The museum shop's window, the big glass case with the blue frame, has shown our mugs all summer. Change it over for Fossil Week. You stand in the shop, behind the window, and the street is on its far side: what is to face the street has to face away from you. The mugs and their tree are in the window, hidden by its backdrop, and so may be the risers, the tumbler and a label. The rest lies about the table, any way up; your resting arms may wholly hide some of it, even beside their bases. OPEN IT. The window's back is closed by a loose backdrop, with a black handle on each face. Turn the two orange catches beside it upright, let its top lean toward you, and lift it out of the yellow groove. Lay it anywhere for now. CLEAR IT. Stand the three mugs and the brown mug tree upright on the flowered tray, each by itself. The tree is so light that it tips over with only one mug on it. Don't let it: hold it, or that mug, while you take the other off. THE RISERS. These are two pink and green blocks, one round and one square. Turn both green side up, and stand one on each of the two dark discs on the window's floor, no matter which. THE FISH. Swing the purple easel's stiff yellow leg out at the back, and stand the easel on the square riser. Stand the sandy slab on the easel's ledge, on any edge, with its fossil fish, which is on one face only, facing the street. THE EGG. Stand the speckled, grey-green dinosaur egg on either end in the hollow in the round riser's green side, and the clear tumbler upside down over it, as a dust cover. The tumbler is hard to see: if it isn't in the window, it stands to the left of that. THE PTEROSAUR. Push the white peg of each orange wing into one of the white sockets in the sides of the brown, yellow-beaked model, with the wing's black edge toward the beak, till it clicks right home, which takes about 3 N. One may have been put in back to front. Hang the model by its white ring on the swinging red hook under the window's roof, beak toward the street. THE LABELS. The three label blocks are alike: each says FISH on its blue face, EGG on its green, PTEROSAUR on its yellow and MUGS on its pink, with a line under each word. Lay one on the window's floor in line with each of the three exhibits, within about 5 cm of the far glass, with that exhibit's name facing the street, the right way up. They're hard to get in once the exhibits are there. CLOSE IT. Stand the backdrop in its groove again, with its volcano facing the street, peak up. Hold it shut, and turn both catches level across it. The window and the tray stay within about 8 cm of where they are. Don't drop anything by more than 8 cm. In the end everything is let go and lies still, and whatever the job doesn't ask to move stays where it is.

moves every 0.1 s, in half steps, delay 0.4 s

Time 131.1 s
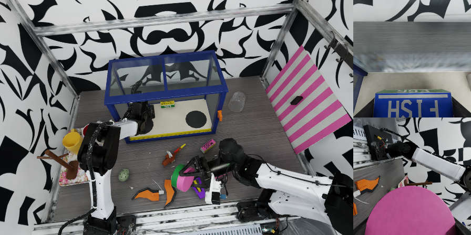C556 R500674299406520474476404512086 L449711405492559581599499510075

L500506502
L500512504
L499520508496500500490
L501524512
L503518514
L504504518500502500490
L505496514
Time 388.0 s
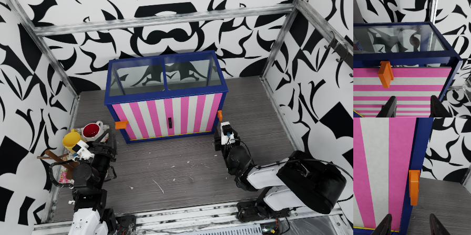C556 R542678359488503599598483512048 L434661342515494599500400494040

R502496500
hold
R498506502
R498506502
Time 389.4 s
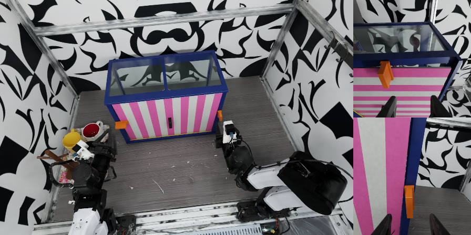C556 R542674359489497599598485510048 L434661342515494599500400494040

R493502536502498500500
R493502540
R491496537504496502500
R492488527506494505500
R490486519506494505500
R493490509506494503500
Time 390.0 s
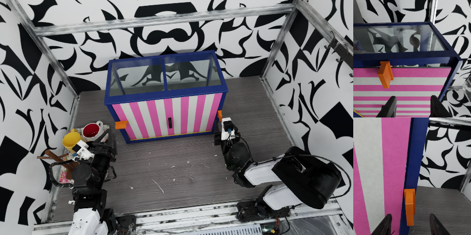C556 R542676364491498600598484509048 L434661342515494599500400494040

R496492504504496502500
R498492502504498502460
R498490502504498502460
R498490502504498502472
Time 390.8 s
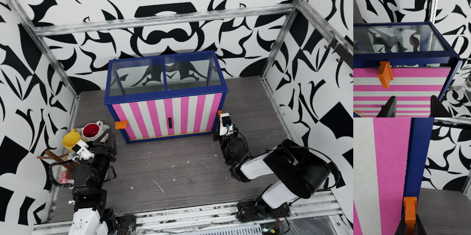C556 R541676368490497599598485509010 L434661342515494599500400494040

R490492499498492550491
R488490499495490582491
R490490499493490604491
R492488499490492618491
R492488499489492626491
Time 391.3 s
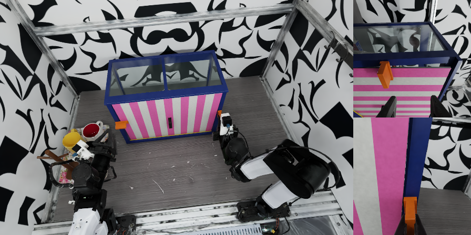C556 R541675368489497599599493510010 L434661342515494599500400494040

R492488499489492630491
R494486499489492630491
R496486500487492629491
R498486500487492627491
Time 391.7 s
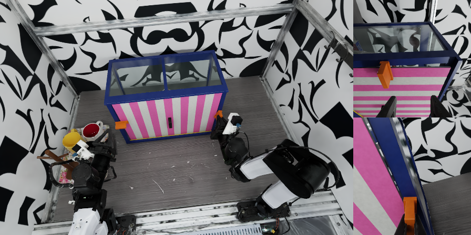C556 R540675368488496599590542513010 L434661342515494599500400494040

R500486500488494615491
R502488500489494603491
R504490502491496578491
R504490502493498556491
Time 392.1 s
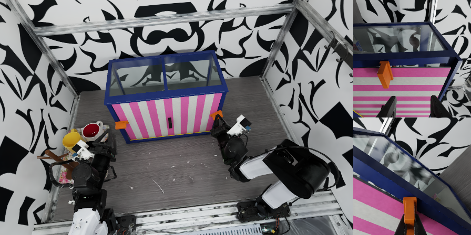C556 R539674368487495599549587511010 L434661342515494599500400494040

R504492500495500532491
R502494500496500518491
R504496500499502508491
R504496502
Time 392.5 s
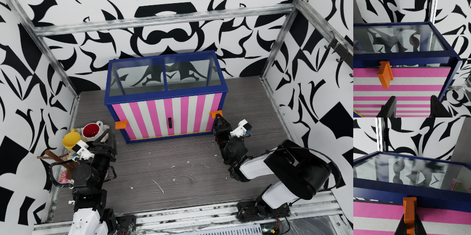C556 R539673368486493599507599508010 L434661342515494599500400494040

R504496502
R506496503
R504496502
R504496500
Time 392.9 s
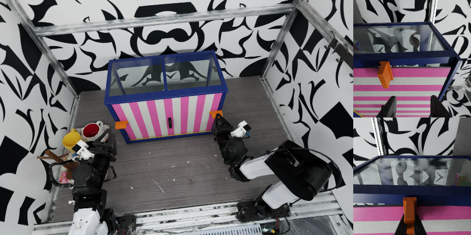C556 R539672368486493599500600507010 L434661342515494599500400494040

R502496500
R504496500
R504496500
R504496500
R502496500
R502496500
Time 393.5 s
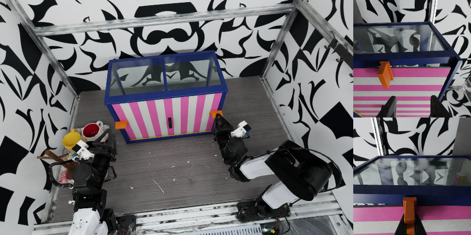C556 R539672368486494599500600506010 L434661342515494599500400494040

R504496500500502500531
R504496500500502500531
R500498500500500500523
R494510497
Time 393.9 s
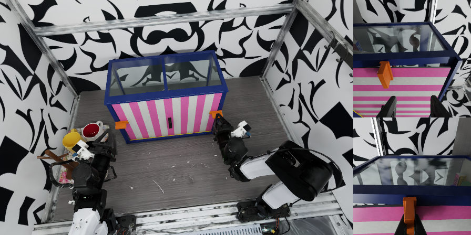C556 R539672368487494599500600506010 L434661342515494599500400494040

R492512497498494498500
R492512497498494498500
R494512497
R494512497
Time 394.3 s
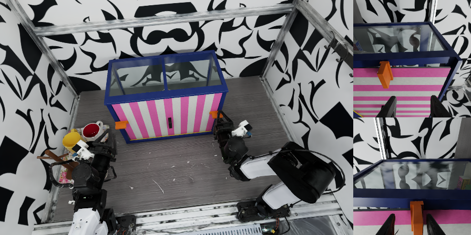C556 R540670368490492599499600507040 L434661342515494599500400494040

R496510498
R496506498
R498504498
hold
hold
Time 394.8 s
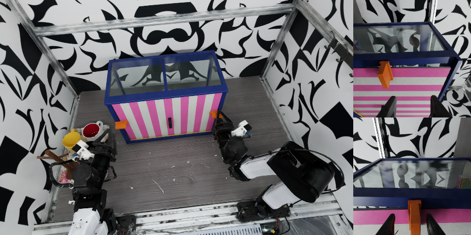C556 R540671368488493599500600507040 L434661342515494599500400494040

hold
hold
hold
hold
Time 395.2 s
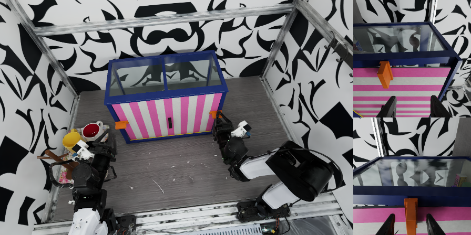C556 R539672368487494599500600506040 L434661342515494599500400494040

R503500486
R506502472
R512506455498504500500
R513498443500506500500
R517486445500508498500
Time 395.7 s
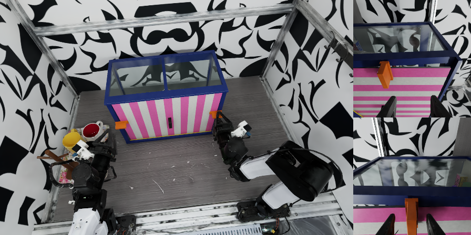C556 R540672368487494599500600506040 L434661342515494599500400494040

R520480450498510496500
R522474454497510494500
R520480454493510489500
R518480455491508487500
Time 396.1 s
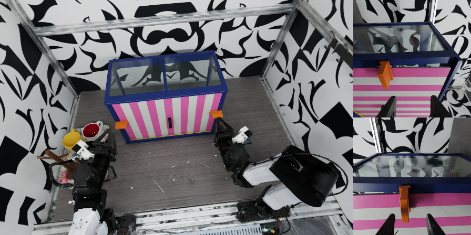C556 R540674359485495599500600505040 L434661342515494599500400494040

R516480457491508487500
R511480465493506489500
R506482474495506492500
R503490490497506492500
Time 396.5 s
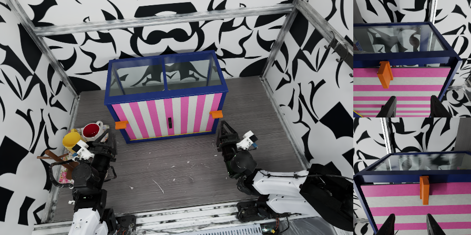C556 R541665351486492599497600508040 L434661342515494599500400494040

R502492498497506494500
R504492502499506494500
R502488502
R502486500
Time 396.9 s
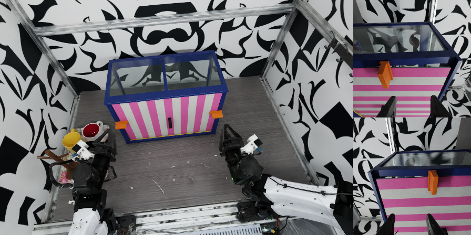C556 R542662346486493599497600507040 L434661342515494599500400494040

R502484500
R502486500
R502492500
hold
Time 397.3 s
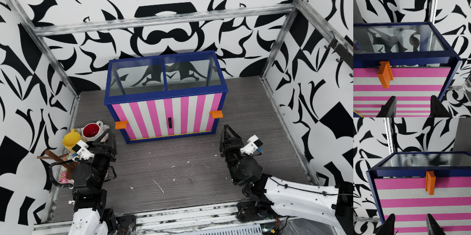C556 R542663346487494599500600506040 L434661342515494599500400494040

hold
hold
hold
hold
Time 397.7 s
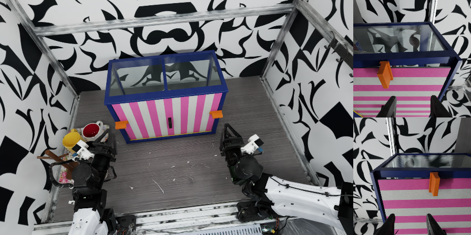C556 R542661346488494599500600507040 L434661342515494599500400494040

hold
hold
hold
hold
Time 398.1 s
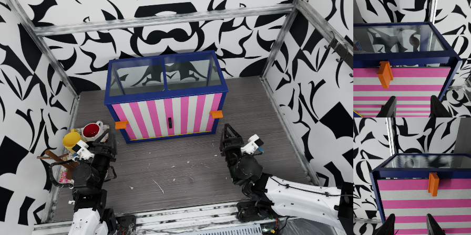C556 R542661346488494599501600506040 L434661342515494599500400494040

hold
hold
hold
hold
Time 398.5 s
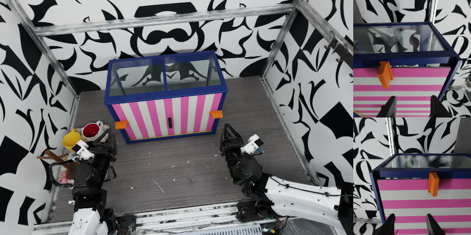C556 R542661346488494599501600506040 L434661342515494599500400494040

hold
hold
hold
hold
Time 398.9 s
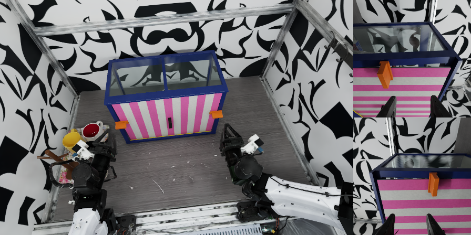C556 R542661346488494599501600506040 L434661342515494599500400494040

done
